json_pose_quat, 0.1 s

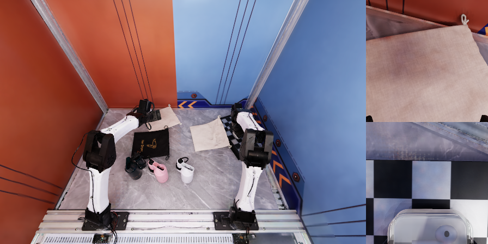R 467 -430 59, 14 -38 -91, -93 -37 1, 58. L 578 145 108, 71 -11 -70, 9 -97 24, 87. Camera -55 -63 793, 65 0 -76, 0 -100 -1
{"right": {"position": [0.467, -0.430, 0.059], "rotation": [0.122, 0.811, -0.547, 0.169], "gripper": 0.058}, "left": {"position": [0.578, 0.145, 0.108], "rotation": [0.094, 0.918, 0.087, 0.375], "gripper": 0.087}}

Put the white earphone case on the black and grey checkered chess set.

{"right": {"position": [0.467, -0.430, 0.057], "rotation": [0.123, 0.809, -0.551, 0.165], "gripper": 0.052}, "left": {"gripper": 0.088}}
